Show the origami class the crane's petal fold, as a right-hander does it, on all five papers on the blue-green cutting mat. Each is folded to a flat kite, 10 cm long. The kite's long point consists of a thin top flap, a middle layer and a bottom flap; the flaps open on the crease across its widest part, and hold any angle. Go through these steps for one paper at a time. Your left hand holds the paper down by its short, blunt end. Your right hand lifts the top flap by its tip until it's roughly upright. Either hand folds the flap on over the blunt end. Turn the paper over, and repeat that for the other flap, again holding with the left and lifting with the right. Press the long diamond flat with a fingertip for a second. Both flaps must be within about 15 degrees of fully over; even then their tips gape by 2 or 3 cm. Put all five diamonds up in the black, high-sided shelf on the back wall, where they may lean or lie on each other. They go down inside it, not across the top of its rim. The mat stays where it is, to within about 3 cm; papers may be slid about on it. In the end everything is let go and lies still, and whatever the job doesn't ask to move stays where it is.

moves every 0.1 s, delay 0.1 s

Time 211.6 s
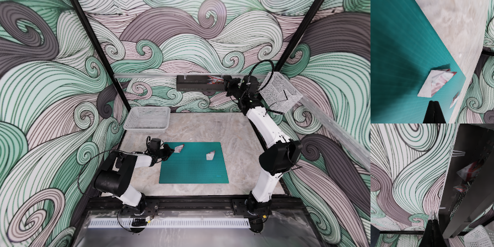C549 R558594417468503595508600499001 L480691344557563553544423545000

R495512522497501494500
R495511520497500495500
R494509522498500495500
R495514520497500495500
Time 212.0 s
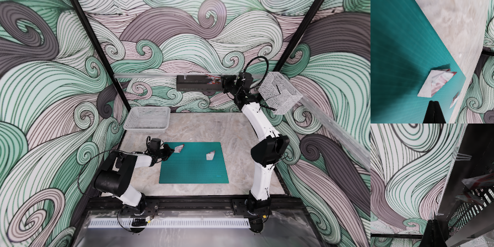C549 R556594424469504595513599500001 L480691344557563553544423545000

R495517517496500496500
R496516514496500496500
R497514512497500497500
R498512510497500497500
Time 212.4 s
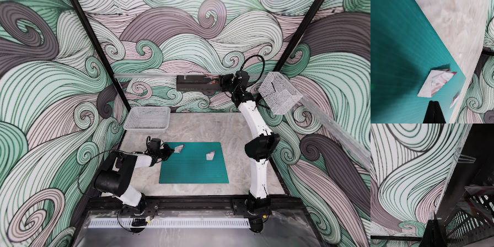C549 R554596430469505595517599500001 L480691344557563553544423545000

R498512508497500498500
R499514507498500495500
R499517506498500492500
R499516506499500492500
